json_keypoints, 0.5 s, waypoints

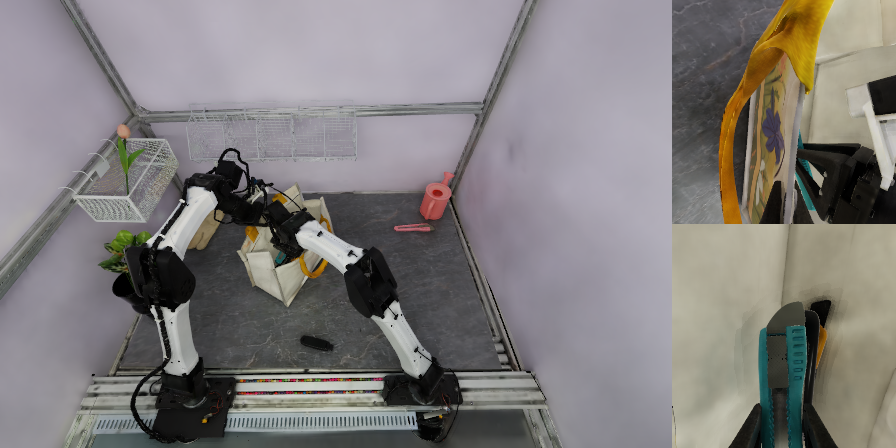R 403 88 105, 36 28 -89, -39 -83 -41, 28. L 439 144 190, 17 -50 -85, -37 -83 41, 5. Camera -124 -86 878, 63 1 -78, -1 -100 -2
{"right": {"points": [360.5, 54.6, 211.8, 412.7, 107.6, 114.6, 393.9, 67.8, 94.7]}, "left": {"points": [419.0, 203.8, 292.5, 434.9, 133.9, 195.4, 444.0, 154.5, 185.3]}}

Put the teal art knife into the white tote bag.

{"right": {"points": [369.9, 55.7, 184.7, 426.0, 115.9, 91.1, 398.5, 60.7, 63.5]}, "left": {"points": [419.1, 203.8, 292.7, 435.8, 135.8, 194.7, 443.3, 152.5, 186.5]}}
